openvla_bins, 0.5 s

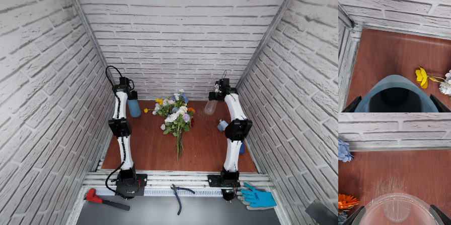R 373 -125 967, 0 1 100, 100 1 0, 69. L -317 -126 973, -8 9 99, 99 -10 9, 76. Camera 894, 1 -63 -78

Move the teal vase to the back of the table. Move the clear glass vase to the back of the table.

127 148 151 127 127 129 77 128 146 149 127 128 129 98
